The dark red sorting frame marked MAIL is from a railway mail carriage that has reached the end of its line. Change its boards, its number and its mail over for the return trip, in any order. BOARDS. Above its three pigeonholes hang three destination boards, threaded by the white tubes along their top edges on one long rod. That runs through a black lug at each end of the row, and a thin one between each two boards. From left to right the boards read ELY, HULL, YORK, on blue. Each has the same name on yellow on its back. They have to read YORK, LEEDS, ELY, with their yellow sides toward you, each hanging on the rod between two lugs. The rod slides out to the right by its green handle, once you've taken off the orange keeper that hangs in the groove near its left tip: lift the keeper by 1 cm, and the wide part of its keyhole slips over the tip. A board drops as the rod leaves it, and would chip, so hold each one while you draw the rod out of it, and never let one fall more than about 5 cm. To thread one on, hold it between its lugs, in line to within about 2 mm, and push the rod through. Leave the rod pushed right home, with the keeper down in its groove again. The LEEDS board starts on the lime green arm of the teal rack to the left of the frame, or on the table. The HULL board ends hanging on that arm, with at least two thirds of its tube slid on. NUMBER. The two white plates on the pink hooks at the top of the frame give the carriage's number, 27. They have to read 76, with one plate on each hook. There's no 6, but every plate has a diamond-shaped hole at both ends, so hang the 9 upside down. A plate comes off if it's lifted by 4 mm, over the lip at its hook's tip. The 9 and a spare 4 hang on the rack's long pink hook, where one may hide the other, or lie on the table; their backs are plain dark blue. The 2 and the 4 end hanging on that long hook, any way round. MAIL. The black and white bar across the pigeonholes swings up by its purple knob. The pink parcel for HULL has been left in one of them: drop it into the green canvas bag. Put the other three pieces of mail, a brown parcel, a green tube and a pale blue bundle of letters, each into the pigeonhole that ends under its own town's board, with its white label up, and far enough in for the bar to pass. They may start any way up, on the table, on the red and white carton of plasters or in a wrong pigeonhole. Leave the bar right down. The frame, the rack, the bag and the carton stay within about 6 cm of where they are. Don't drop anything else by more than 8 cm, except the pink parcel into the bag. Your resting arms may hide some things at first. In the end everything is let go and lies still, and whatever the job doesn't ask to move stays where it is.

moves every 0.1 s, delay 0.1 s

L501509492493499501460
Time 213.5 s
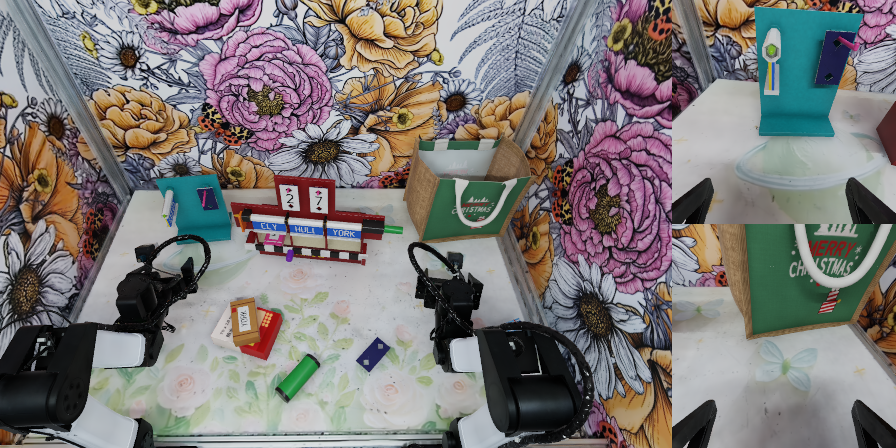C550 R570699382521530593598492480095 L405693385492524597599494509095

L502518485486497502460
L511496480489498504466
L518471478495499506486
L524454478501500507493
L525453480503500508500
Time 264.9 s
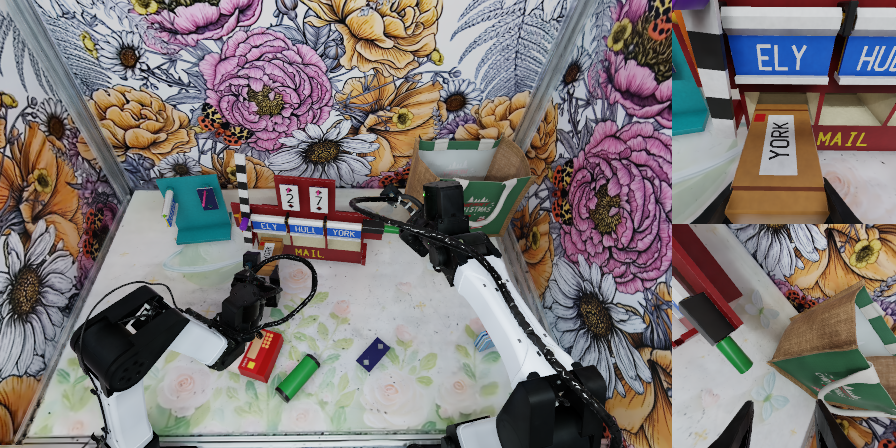C550 R546659390495558581566441546042 L460700386511522597599500489056

L499502499
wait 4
L501501503
L502502506
L502501508
L503497511
L504492510
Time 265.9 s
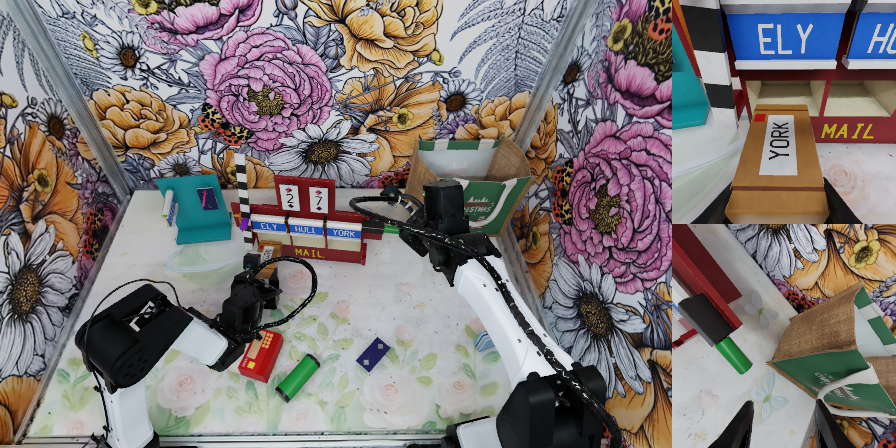C550 R546658390495558581566441546042 L460702386510524597599501489056

L505492508
L505494505
L505494504
L505493504
L504493504
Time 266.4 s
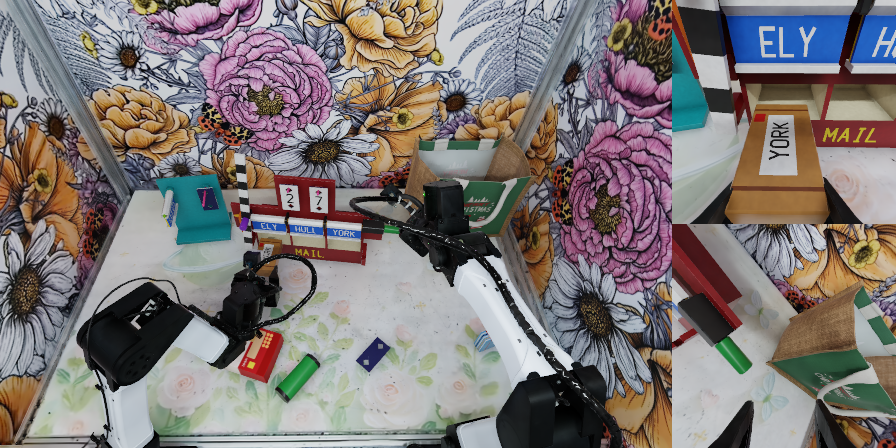C550 R546658390495558581566441546042 L460702388510523597599500490056

L504495503
L502497502
hold
hold
hold
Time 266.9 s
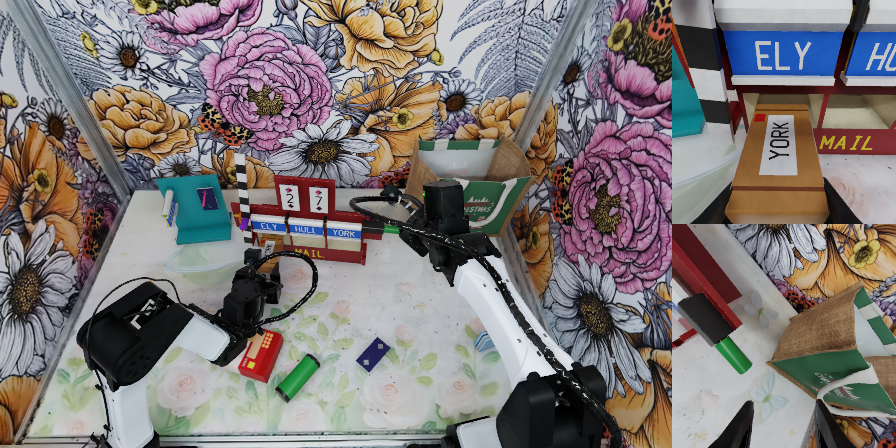C550 R546658390495558581566441546042 L461700389511522597599499489056

hold
L502503503499501501490
L504505507498502502490
L505505518498501502490
L503506526497500502490
L502506532497500502490
L502506532497500502490
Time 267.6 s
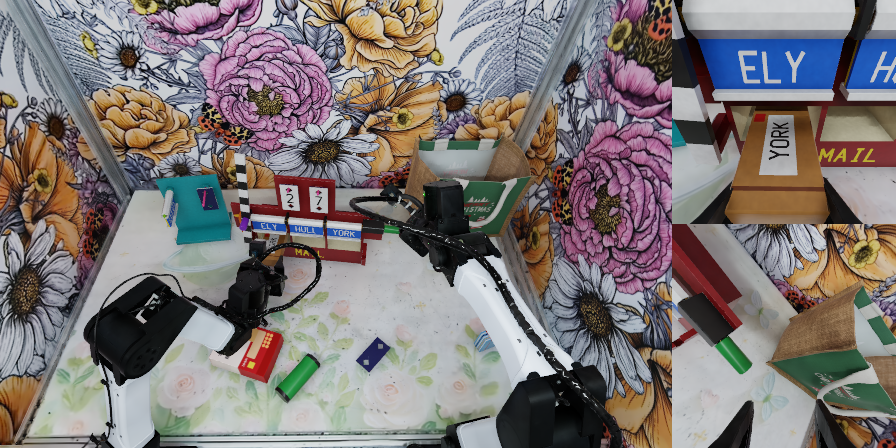C550 R546658390495558581566441546042 L463700395511522597599500488056

L502504532498500501490
L502501531500500500490
L501506521
L500511511498500501490
L500512503497500502490
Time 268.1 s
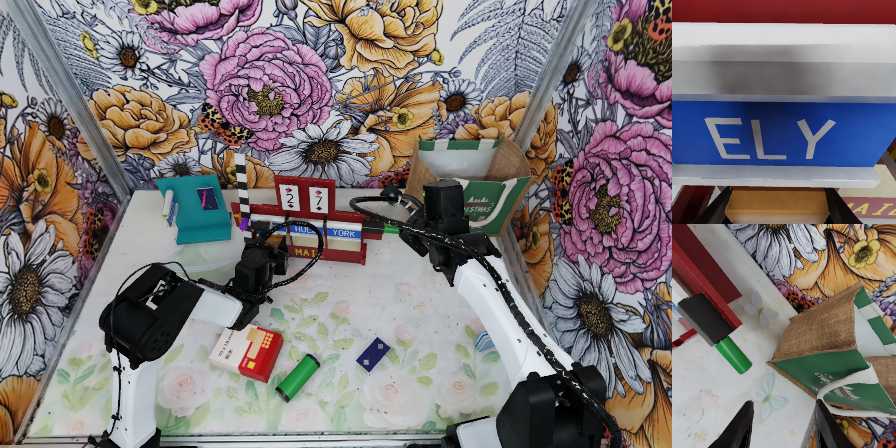C550 R546658390495558581566441546042 L463699408511521597599499489056

L500508501
L500504501
L500503501
L499503500
L499503500
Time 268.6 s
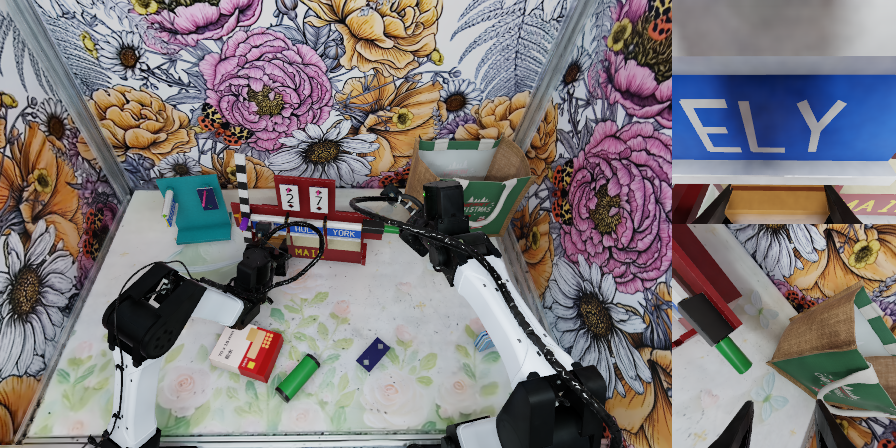C550 R546658390495558581566441546042 L464701408510523597599501489056

L499502500
hold
hold
hold
hold
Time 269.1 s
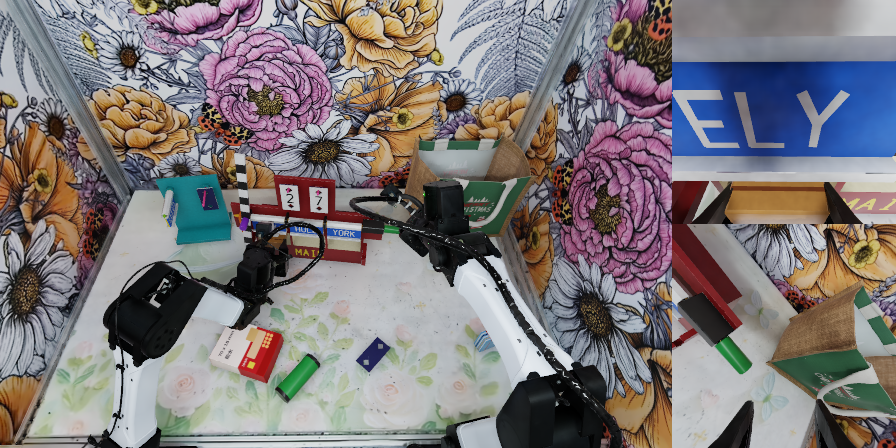C550 R546658390495558581566441546042 L464702408510523597599501489056

hold
R507512495494507506506 L499500500500500500514
R514524490488514513506 L500500500500500500511
R530542485480525520500 L499499499501500499507
R544556481474534524500 L497498499
R553560474471542528500 L497494487
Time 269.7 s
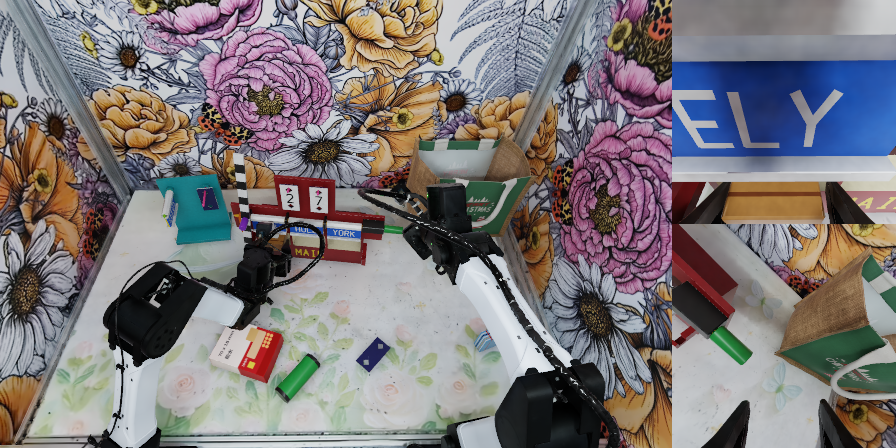C550 R554666388502567574582457537047 L464702408511524597599501488066

R555558467471547530500 L498491475501498499500
R552551459473551530500 L496489466
R549545454475553530500 L497480465503498497500
R543539449477556529500 L500475472505499496500
R540536446478557528500 L499477478505499495500
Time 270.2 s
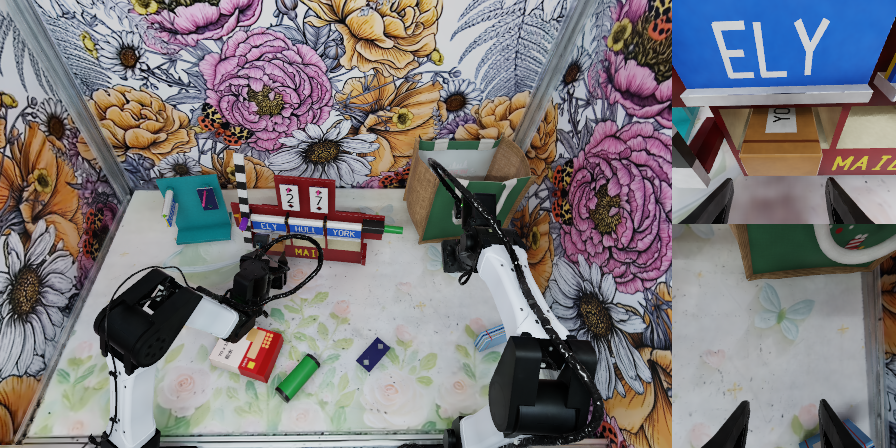C550 R578686376514589543598493482047 L462703398510526596599503488066

R534531443478558526500 L500484489503499496500
R530528442478558524500 L502489497502500497500
R524520445482554521500 L503490499502500497500
R520511450485551518500 L503490499503500497500
R516507461489542514500 L504490498502501497500
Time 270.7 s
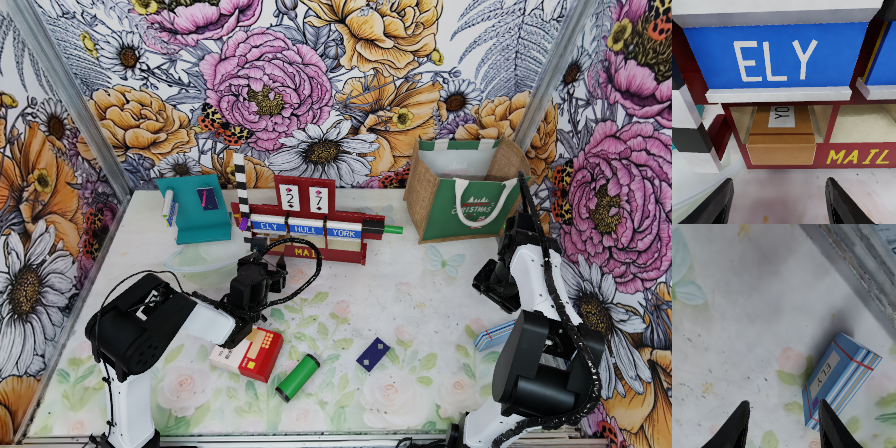C550 R593696358509599513561505421047 L462702397510526596599503489066

R513508469491534511500 L504489498503501497500
R506514477492523509500 L505490498502501497500
R500519481493515507500 L505490498502501497500
R495519483493508506500 L504490498502500498500
R493517484493504505500 L503491499502500498500
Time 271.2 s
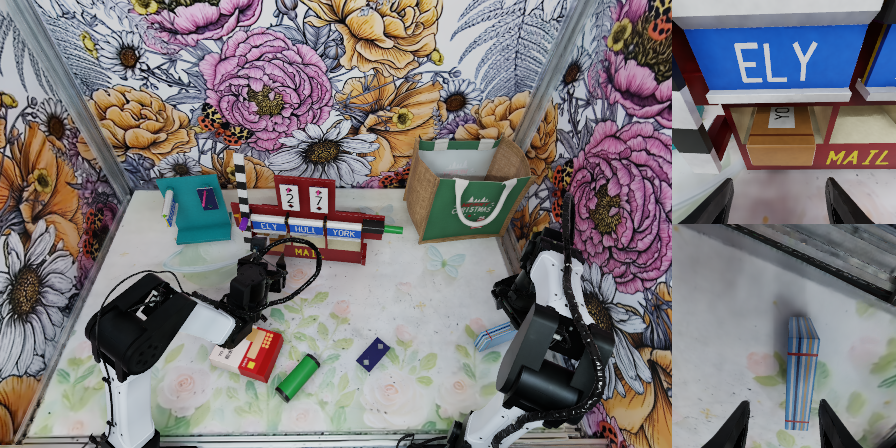C550 R598702351503600504534503406047 L462702397510525596599502489066

R495509489495502504500 L502491499
R496504492497501503500 L501493499
R496502493497501503500 L500496500
R496502492496500503500
R495502491496500503500
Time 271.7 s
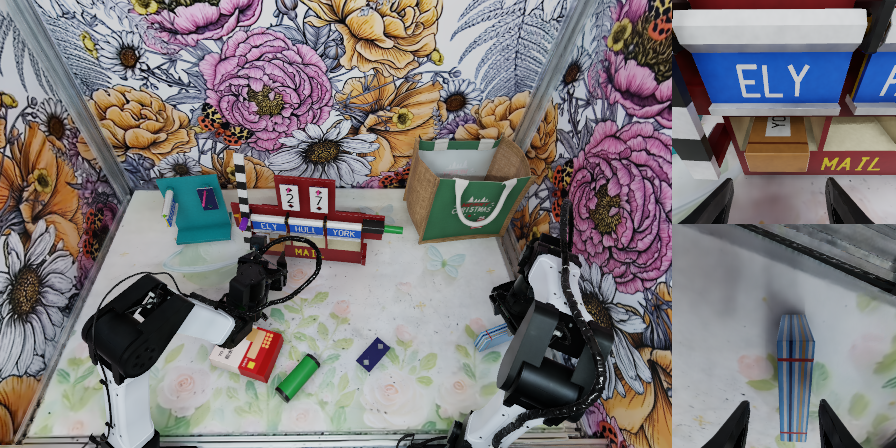C550 R598704351503600504532503405047 L463699396511523597599500488066

R495502491496500503500
R496501491496500503500
R496501492497500502500
R497501494
R498500497
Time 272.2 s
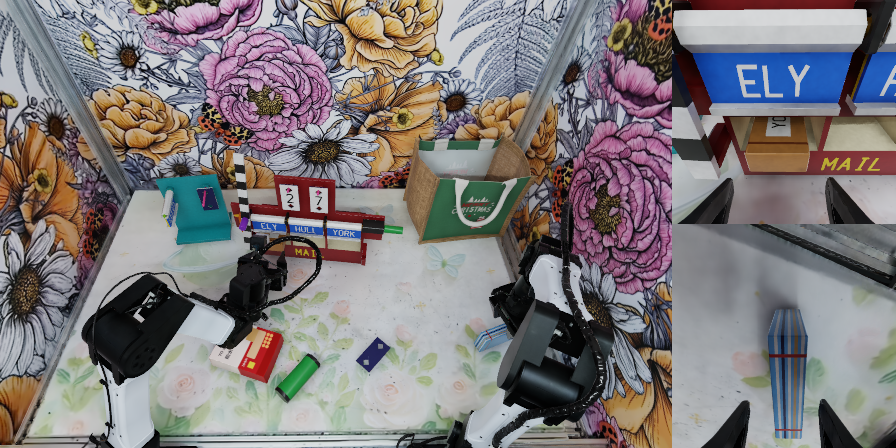C550 R597704349501600501532501405047 L462699397511523597599501489066

hold
hold
hold
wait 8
R503509505502500499500
R505519509504500498500
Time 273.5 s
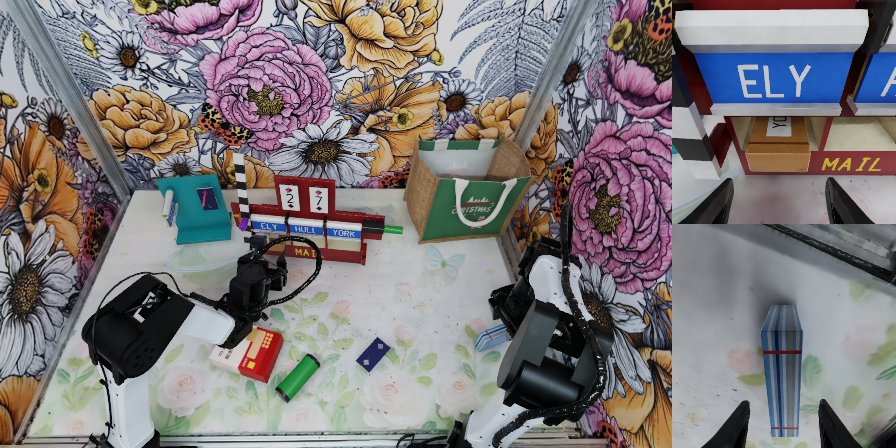C550 R597704348500600501532500405047 L462699397511523597599501489066

R504526507503500499500
R503528506
R501526503500500500500
R500525499498500501500
R500518499
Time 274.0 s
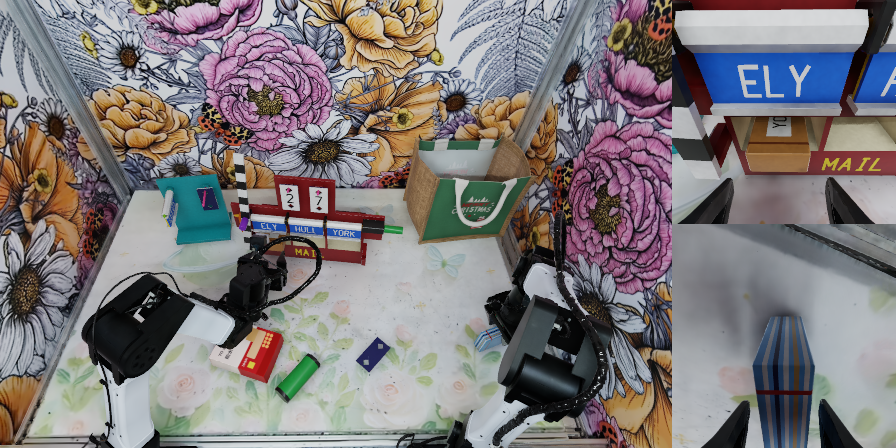C550 R597712349501600502532501405047 L462699397511523597599501489066

R500512500
R501507501
R501505501
R500505500
R500506500
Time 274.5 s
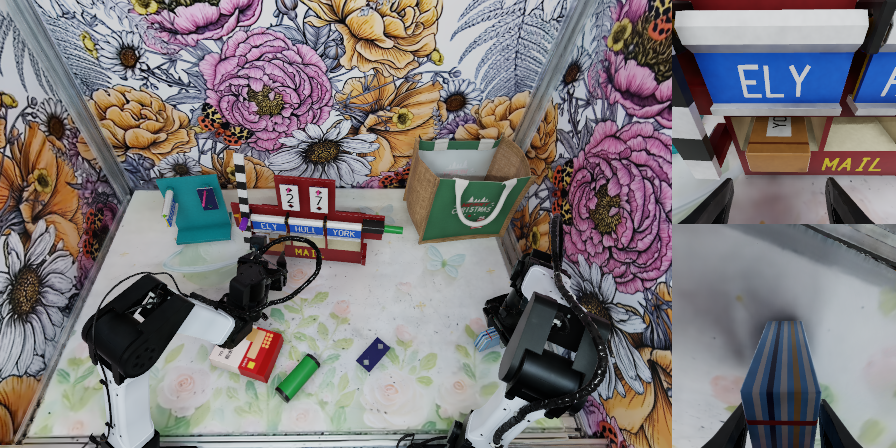C550 R597715349501600501532501405047 L462699397511523597599501489066

R500505500
R500504499
hold
hold
R500500500500500500466
